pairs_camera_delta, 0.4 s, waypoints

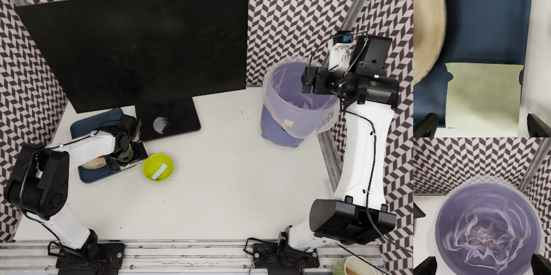R 317 -167 684, -1 -34 94, 100 0 1, 92. L -295 88 933, -15 34 93, 89 -36 27, 91. Camera 861, 1 -55 -84

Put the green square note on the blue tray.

R: position x=+0 y=+0 z=+0 rotation rx=-0.1 ry=+0.0 rz=+0.0 grip=-1 | L: position x=+3 y=-19 z=-104 rotation rx=+1.4 ry=+0.2 rz=+0.0 grip=+1
